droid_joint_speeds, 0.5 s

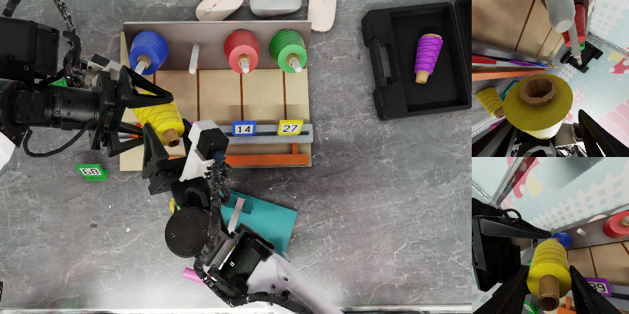R joints 55 111 62 37 33 41, 373 83 179, 91 38 -17, 23 -80 -55, 57. L joints -9 113 96 -59 58 -48, 392 104 184, 2 -85 -52, 55 -43 72, 83. Camera 278 -4 719, 10 -3 -99, 0 -100 3

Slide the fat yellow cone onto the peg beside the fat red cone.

[0.01, 0.01, -0.01, 0.03, 0.01, 0.00, 0.83, 0.02, 0.00, 0.02, -0.06, 0.01, 0.04, 0.09]
